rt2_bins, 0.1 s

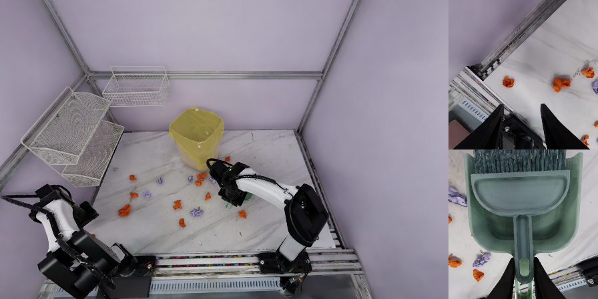R 228 -105 107, 11 -4 -99, -49 -87 -2, 25. L 141 470 120, 13 15 -98, 74 -67 0, 51. Camera -130 -48 897, 63 -3 -78, -3 -100 2

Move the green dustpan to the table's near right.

0 123 117 126 127 129 128 217 128 128 128 128 128 128 112
